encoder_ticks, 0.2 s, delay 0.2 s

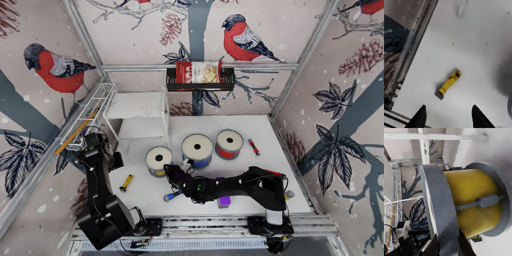R joints 75 111 66 25 32 103, 229 185 166, 71 63 -32, -27 -17 -95, 20. L joints 31 72 64 -63 3 5, 236 434 183, 30 14 -94, 43 -90 0, 51. Camera -124 59 879, 65 -1 -76, -1 -100 0
2899,3313,2797,2333,2410,3219,20,2397,2866,2782,1335,2080,2103,51

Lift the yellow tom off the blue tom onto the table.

2902,3340,2760,2347,2444,3228,0,2397,2866,2782,1335,2080,2103,50
